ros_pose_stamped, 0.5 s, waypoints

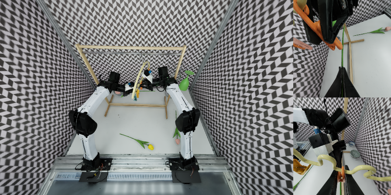R 458 -6 338, 10 96 -25, 99 -8 9, 16. L 458 41 268, 22 -84 -50, -93 -2 -37, 4. Camera -40 -53 795, 63 1 -77, 0 -100 -1
right_pose: {position: {x: 0.4579, y: -0.0062, z: 0.3377}, orientation: {x: -0.564, y: -0.556, z: -0.472, w: 0.387}}
right_gripper: {position: 0.0164}
left_pose: {position: {x: 0.4581, y: 0.0408, z: 0.2679}, orientation: {x: 0.551, y: -0.669, z: 0.451, w: 0.210}}
left_gripper: {position: 0.0038}

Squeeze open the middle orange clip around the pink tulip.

right_pose: {position: {x: 0.4548, y: -0.0074, z: 0.3362}, orientation: {x: -0.568, y: -0.553, z: -0.464, w: 0.396}}
right_gripper: {position: 0.0017}
left_pose: {position: {x: 0.4593, y: 0.0409, z: 0.2646}, orientation: {x: 0.555, y: -0.670, z: 0.447, w: 0.210}}
left_gripper: {position: 0.0000}
